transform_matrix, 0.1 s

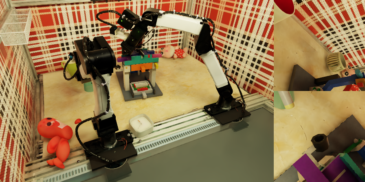R 331 109 251, 56 25 -79, 65 -73 22, 0. L 417 253 182, 87 -43 -22, -4 -52 85, 22. Camera -517 394 640, 75 -32 -58, -39 -92 0
right matrix: 0.522 0.646 0.557 0.331 0.635 -0.730 0.252 0.109 0.570 0.222 -0.791 0.251; gripper: 0.000
left matrix: 0.483 -0.045 0.874 0.417 0.734 -0.523 -0.433 0.253 0.476 0.851 -0.220 0.182; gripper: 0.022

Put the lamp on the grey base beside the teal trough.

right matrix: 0.522 0.645 0.558 0.332 0.635 -0.731 0.251 0.109 0.570 0.224 -0.791 0.252
left matrix: 0.418 -0.282 0.864 0.425 0.668 -0.549 -0.503 0.226 0.616 0.786 -0.041 0.209; gripper: 0.000
